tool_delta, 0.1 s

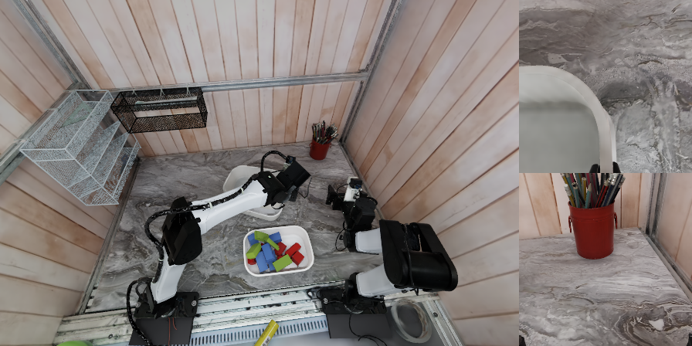R 311 678 463, 4 18 98, 100 5 -5, 95. L 79 639 447, 17 75 64, 95 5 -31, 6. Camera 805, -2 78 63, 100 3 0

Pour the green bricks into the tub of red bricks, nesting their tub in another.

R500500500 L503501498499501499494
